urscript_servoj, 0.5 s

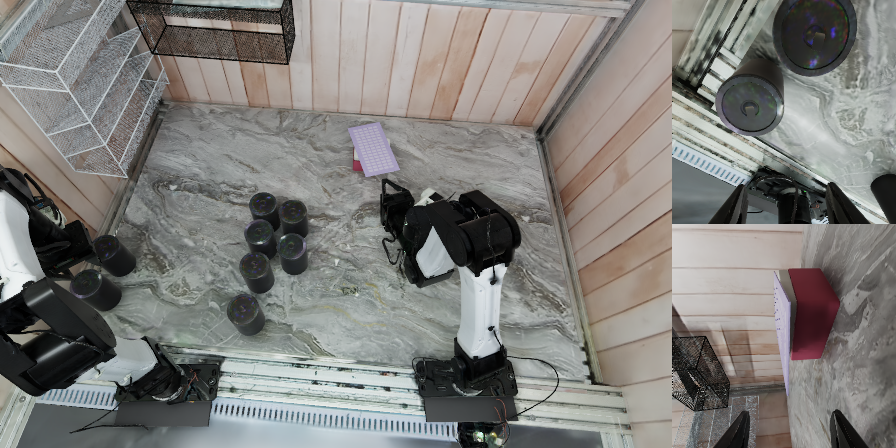R joints 19 122 31 84 1 90, 432 -164 64, 95 29 -14, -13 -4 -99, 48. L joints 38 82 77 -86 1 5, 184 442 175, -1 -1 -100, 54 -84 1, 49. Camera -120 -24 871, 49 -2 -87, -2 -100 1
servoj([0.3271, 2.1253, 0.5373, 1.4588, 0.0177, 1.5637]) # right
rq_move(123) # right
servoj([0.6549, 1.4266, 1.3366, -1.4925, 0.0110, 0.0807]) # left
rq_move(121) # left

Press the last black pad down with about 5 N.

servoj([0.3304, 2.1095, 0.5278, 1.4591, 0.0223, 1.5586]) # right
rq_move(118) # left
